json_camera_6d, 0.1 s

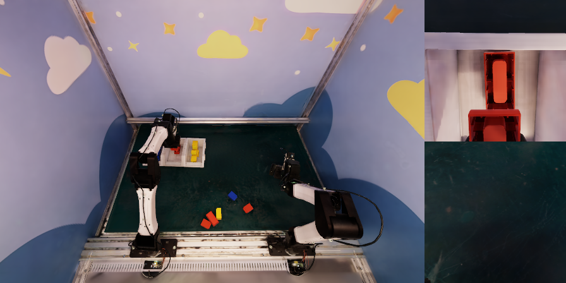R 393 151 964, 20 -21 96, 97 21 -15, 97. L -230 28 1026, 0 40 92, 100 3 -2, 31. Camera 908, 0 -63 -78
{"right": {"position": [0.393, 0.151, 0.964], "rotation": [0.172, -0.955, -0.241, 0.965, 0.212, -0.152], "gripper": 0.097}, "left": {"position": [-0.230, 0.028, 1.026], "rotation": [0.030, -0.917, 0.397, 1.000, 0.026, -0.016], "gripper": 0.031}}

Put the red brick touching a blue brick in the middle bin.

{"right": {"position": [0.392, 0.151, 0.964], "rotation": [0.173, -0.954, -0.243, 0.965, 0.214, -0.151], "gripper": 0.097}, "left": {"position": [-0.225, 0.019, 1.044], "rotation": [0.047, -0.938, 0.344, 0.999, 0.038, -0.033], "gripper": 0.000}}
